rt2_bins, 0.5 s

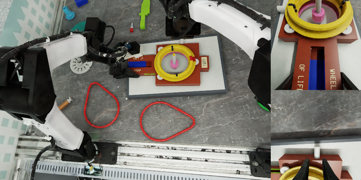R 403 -6 90, 24 3 -97, 1 -100 -3, 24. L 312 155 48, 2 -71 -71, -100 -2 0, 72. Camera -1 3 712, 31 21 -93, 7 -98 -20

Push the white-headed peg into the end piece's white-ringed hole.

0 128 128 128 128 128 128 190 128 128 128 128 128 128 5
